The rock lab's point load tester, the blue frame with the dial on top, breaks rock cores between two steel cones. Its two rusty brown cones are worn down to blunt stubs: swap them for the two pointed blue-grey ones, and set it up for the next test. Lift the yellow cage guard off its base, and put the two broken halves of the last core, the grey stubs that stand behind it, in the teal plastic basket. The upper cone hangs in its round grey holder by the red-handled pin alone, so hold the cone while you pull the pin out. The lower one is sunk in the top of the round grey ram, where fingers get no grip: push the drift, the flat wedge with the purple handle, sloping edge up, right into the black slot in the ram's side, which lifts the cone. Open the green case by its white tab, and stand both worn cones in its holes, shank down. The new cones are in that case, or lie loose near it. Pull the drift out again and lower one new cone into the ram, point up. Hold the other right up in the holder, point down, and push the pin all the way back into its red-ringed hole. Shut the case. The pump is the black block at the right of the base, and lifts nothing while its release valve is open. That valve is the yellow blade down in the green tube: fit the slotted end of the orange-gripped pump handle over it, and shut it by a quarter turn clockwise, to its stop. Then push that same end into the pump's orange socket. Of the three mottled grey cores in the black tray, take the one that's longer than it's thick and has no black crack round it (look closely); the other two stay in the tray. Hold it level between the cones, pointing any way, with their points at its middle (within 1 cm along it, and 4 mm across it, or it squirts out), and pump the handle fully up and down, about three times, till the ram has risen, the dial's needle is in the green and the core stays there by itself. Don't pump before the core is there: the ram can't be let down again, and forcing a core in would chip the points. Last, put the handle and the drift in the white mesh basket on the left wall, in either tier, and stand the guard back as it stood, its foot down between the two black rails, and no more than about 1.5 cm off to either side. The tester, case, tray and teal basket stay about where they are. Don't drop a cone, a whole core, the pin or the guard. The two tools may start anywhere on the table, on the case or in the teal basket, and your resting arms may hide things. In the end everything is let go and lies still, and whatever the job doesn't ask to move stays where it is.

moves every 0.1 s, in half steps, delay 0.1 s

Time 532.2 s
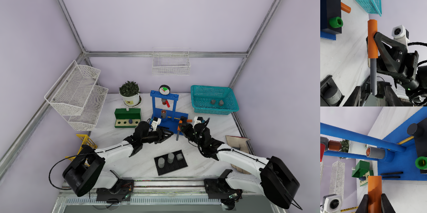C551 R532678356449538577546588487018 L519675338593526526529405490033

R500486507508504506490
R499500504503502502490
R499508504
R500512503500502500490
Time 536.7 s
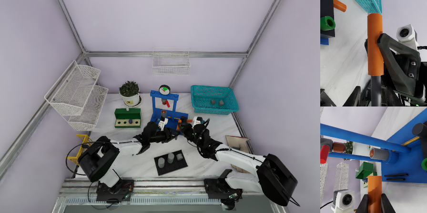C551 R531678357448535578544589489018 L530679341594525525528405488024

L500502500502500501486
L497504500500500503489
L497504500500500503489
L497504500500500503489
L497504500
L497504500
L497504500
L498504499
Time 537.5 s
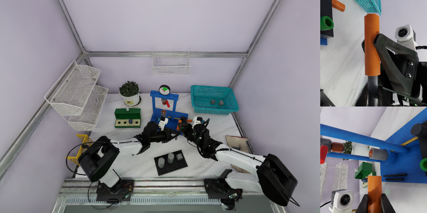C551 R532678357449535578544589489018 L530679341594524525528405488011

L497504498
L497504498
L498504499
L497504498
L497504498
L497504498
L497504498
L497504498
L498504499
L500504497
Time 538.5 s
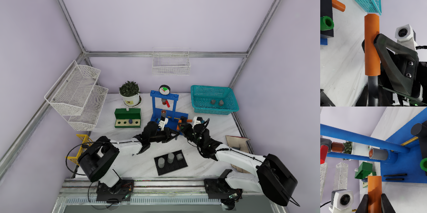C551 R532678357448535578544589489018 L530679341594525525528405488011

R500500500498502499523 L498504499517504501490
R500500500498502499523 L498504503532506502490
R512480481503502502520 L500502503540508500490
R524458463506500505500 L505490506542508494490
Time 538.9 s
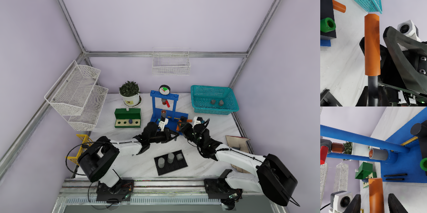C551 R532678357449535578543589488039 L529681340593526524532407479011

R531448453509500504500 L508482509540508490490
R538464444506496499500 L511480511543508490490
R539496439499494492500 L511480511546510490490
R535522448497482478500 L515476514551512489490
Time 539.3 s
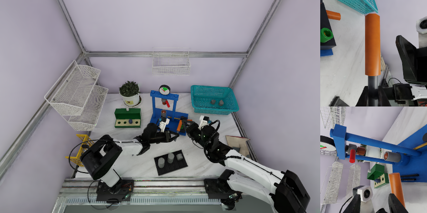C551 R537664351447523582536593496040 L530682341594524525532414460011

R528528461502470468500 L516474515555514487490
R522528474505458461500 L518470516555516487490
R514524475508450460500 L522466517558516487490
R503524480505444461500 L525458519559516485490
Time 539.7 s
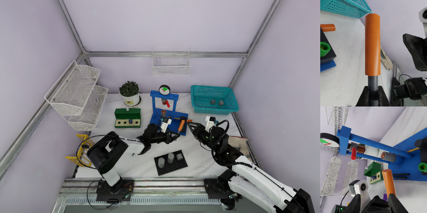C551 R544664348444526579545589502040 L531684342595520524530427439011

R494520485504438462500 L530450523561516483490
R493508487507436465500 L532448524562516482490
R494500485510434467500 L531450526562516485490
R496494479512434471500 L527456521562518485490
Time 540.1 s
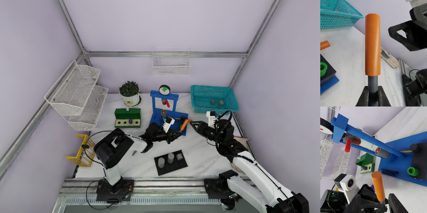C551 R548665350435535567558580514040 L535683344597514520525446419011

R497482478515434474500 L524458518561518486490
R497482480515436477500 L516462512544514486490
R497490478513440477500 L510466507528510486490
R493498472508450483500 L506468505514506485490
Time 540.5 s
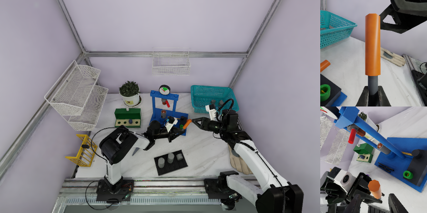C551 R551661353426540554562572531040 L538682346598509517519467408011

R493502470507454485500 L506470505508504486490
R495500474507456488500 L505474506503502487490
R499498479507456488500 L505474506501502488490
R496500479503466492500 L504476505500502490490
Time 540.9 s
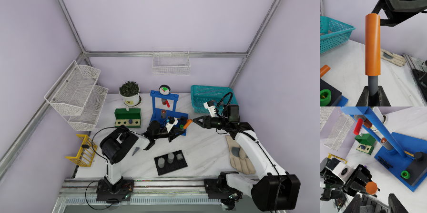C551 R552659353421546541561562549040 L538680346599507515516473405011

R495500474504462491500 L502480504499502492490
R496498472504456488500 L500486503499500494490
R497496478503462492500 L500494500
R495502474500472497500
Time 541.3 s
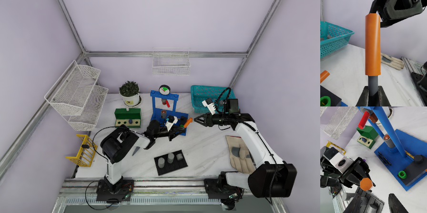C551 R553658354419550531558555560040 L538678347599503514514472405011

R492508464494482501500
R490504470494488505500
R490500477494490505500
R490498480495492506500
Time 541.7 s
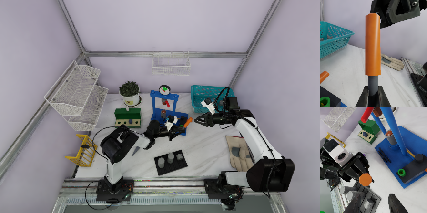C551 R553659353419552527555553565040 L538677347599502514514472405011

R492498484495494506500
R493498490496496505500
R495498494
R497500498
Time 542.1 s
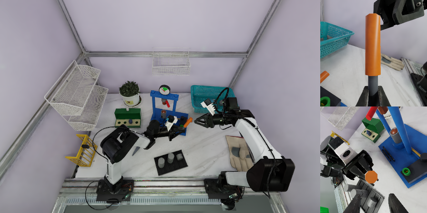C551 R552658351417551523552555565040 L538677347599502514514472405011

hold
hold
hold
hold
R486508505
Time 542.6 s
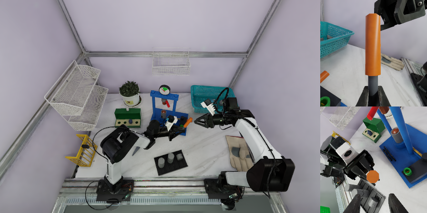C551 R552658350417550523552556565040 L538677347599502514514472405011

R472514507500498500500
R472516507
R473520509
R477522513
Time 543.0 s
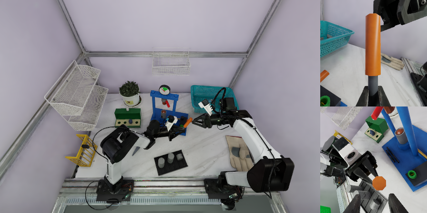C551 R549659350416549521549556567040 L538678347599503514515472405011

R476524515
R485522513499504494500
R489520514501504496500
R489520514501504496500
